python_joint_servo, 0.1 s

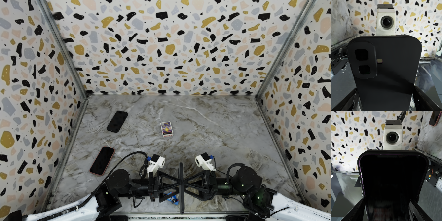R joints 58 40 18 23 -32 91, 73 -17 262, 1 100 1, 0 1 -100, 63. L joints -58 42 15 31 31 -93, 71 16 256, 1 -100 5, 1 5 100, 74. Camera -138 62 889, 65 -1 -76, 0 -100 1
right.servo_j([1.019, 0.700, 0.319, 0.393, -0.551, 1.589])
right.gripper.move(0.063)
left.servo_j([-1.014, 0.740, 0.257, 0.540, 0.541, -1.624])
left.gripper.move(0.074)

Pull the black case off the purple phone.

right.servo_j([1.037, 0.724, 0.318, 0.408, -0.543, 1.592])
right.gripper.move(0.053)
left.servo_j([-1.025, 0.754, 0.272, 0.538, 0.540, -1.629])
left.gripper.move(0.060)
